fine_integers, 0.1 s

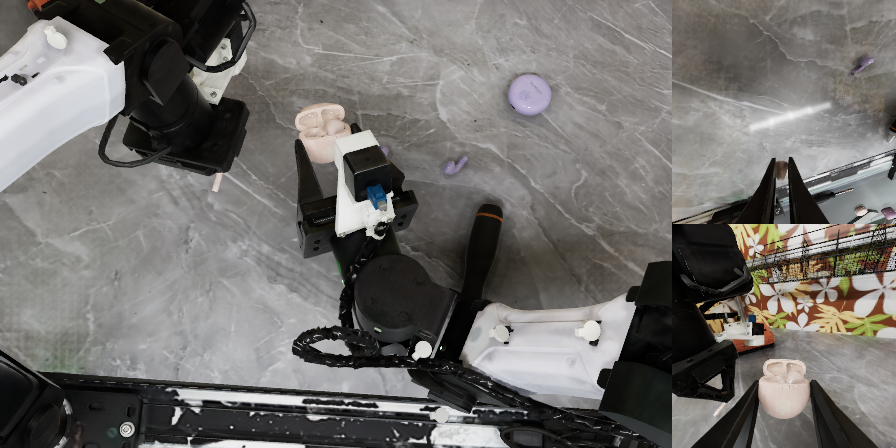R 257 26 167, 93 37 -5, 37 -93 -9, 49. L 262 142 103, 0 -15 -99, -23 -96 15, 14. Camera -6 5 803, 29 2 -96, 6 -100 0
25744,2624,16657,-20419,-2977,-19152,4902,26209,14195,10309,29684,-3461,256,1371

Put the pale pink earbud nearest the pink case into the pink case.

25655,2359,16788,-20237,-2981,-19034,584,27261,12126,14439,28487,-4422,2694,864
